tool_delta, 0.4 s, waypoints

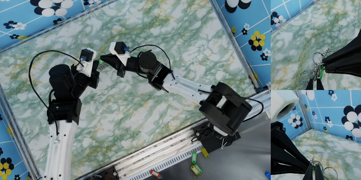R -119 638 149, -97 7 21, 22 27 94, 3. L -154 652 132, 34 62 71, 90 -1 -43, 5. Camera 815, 0 100 4, 100 0 0

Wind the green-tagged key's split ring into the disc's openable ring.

R503496500501500499497 L501501494501501499499
